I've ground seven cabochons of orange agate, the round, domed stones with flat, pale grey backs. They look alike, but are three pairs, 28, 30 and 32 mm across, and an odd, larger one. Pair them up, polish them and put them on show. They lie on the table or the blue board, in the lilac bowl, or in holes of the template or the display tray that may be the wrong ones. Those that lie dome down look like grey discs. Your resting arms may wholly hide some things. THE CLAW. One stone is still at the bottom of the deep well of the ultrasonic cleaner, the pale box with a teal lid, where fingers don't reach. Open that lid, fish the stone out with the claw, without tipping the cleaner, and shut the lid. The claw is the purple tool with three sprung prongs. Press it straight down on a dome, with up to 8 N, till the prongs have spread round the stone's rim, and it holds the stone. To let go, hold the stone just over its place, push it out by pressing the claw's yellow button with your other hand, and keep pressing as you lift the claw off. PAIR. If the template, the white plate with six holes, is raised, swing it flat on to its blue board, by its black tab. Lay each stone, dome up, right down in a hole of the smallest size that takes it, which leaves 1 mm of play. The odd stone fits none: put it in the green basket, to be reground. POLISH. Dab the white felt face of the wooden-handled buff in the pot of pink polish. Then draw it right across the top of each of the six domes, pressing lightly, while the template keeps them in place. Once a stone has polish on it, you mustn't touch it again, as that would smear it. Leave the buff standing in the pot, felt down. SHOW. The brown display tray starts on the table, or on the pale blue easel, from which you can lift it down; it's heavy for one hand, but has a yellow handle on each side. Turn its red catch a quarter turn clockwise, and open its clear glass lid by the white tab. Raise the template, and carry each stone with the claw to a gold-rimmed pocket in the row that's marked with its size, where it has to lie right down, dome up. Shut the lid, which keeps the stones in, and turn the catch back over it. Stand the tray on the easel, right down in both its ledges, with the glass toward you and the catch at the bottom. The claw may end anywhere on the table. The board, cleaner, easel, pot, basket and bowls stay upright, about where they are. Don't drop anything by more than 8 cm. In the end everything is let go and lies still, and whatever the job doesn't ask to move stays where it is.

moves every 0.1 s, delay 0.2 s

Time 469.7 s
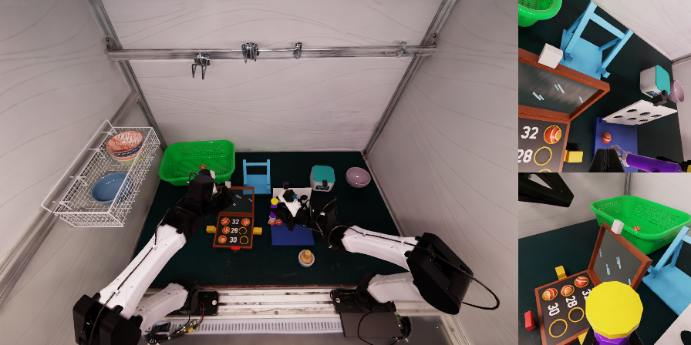C549 R508669351416526548550500587021 L473657359540557572578437507000

R468494497501506504490
R467494496501506504490
R469495496501505504490
R468499494501504505490
R468501494501504505490
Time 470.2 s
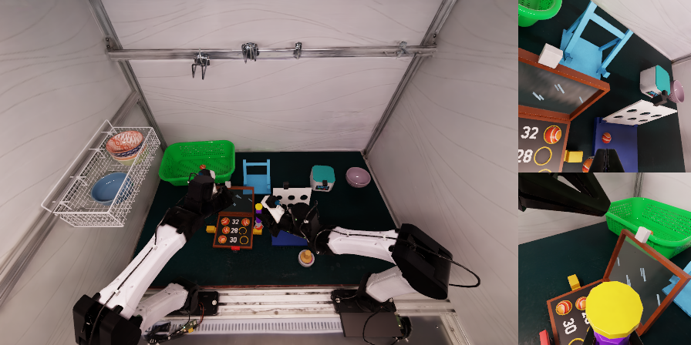C549 R495670346415526547548500588021 L473657359540557572578437507000

R473501496501504505490
R479506496501503505490
R486510497501503505490
R490513498501503504490 L502505485500503500500
R494514498500503503490 L504509471500506500500
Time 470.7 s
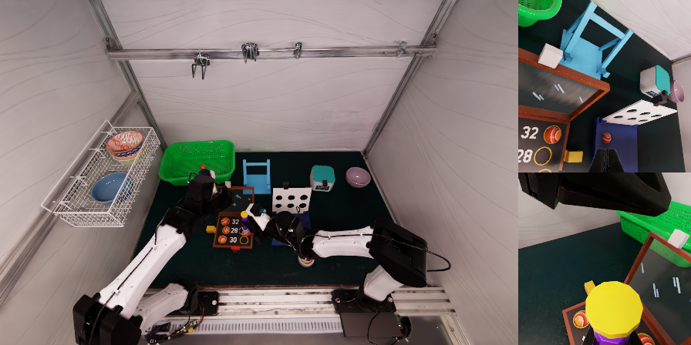C549 R483674341414525545546500589021 L473657359540557572578437507000

R499509500500503502490 L504512465500508500500
R502510501500503502490 L505516460498508501500
R503514500499503501490 L504521462496508502500
R503517499499503500490 L504524466495507502500
R504519499498503498490 L503525471495505503500
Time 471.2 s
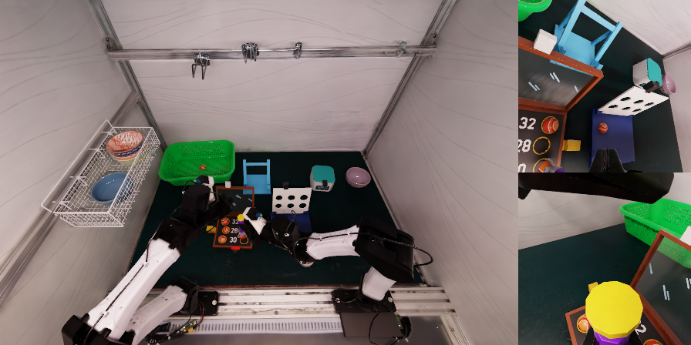C549 R480677340413522544545500589021 L475656349546553571577436499000

R504517498498503498490 L505524476495505503500
R504516499498503498490 L506524479495504503500
R504515499498503499490 L502521486495502503500
R505513500499504499490 L502519491495500502500
R505510500499504499490 L502518495496499502500
